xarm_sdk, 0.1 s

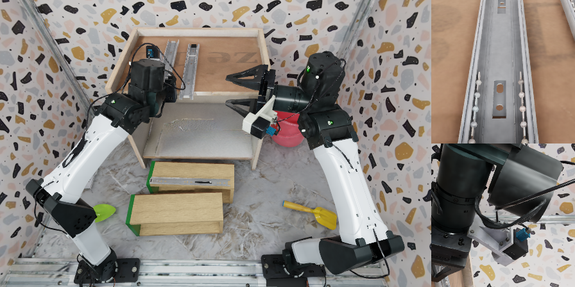R 261 -93 529, 24 97 -1, 1 1 100, 66. L 437 100 427, 94 -3 -34, -3 -100 0, 53. Camera -160 -49 878, 62 -1 -79, -2 -100 0
right.set_servo_cartesian([261.3, -93.3, 528.8, 90.5, -0.2, 166.4])
right.set_gripper_position(617)
left.set_servo_cartesian([436.5, 99.6, 427.4, -179.6, -70.3, -2.1])
left.set_gripper_position(490)

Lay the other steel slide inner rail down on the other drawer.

right.set_servo_cartesian([261.3, -93.3, 528.7, 90.5, -0.2, 166.4])
right.set_gripper_position(618)
left.set_servo_cartesian([425.5, 104.3, 444.7, -180.9, -71.7, -0.4])
left.set_gripper_position(502)
